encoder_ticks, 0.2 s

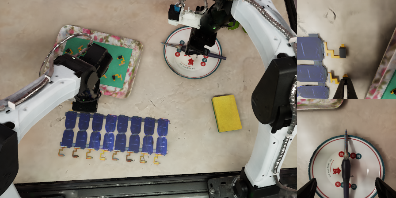R joints 5 126 109 -65 -18 -63, 452 -211 95, 10 32 -94, 93 -36 -2, 92. L joints -33 117 79 -55 -5 -113, 304 124 18, 0 12 -99, 98 -18 -2, 7. Camera 92 -29 750, 27 -4 -96, -11 -99 2
2109,3482,3285,1308,1841,1335,92,1672,3380,2941,1420,1993,765,7

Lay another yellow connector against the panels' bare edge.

2109,3482,3285,1308,1841,1335,92,1671,3377,2939,1416,1986,759,0
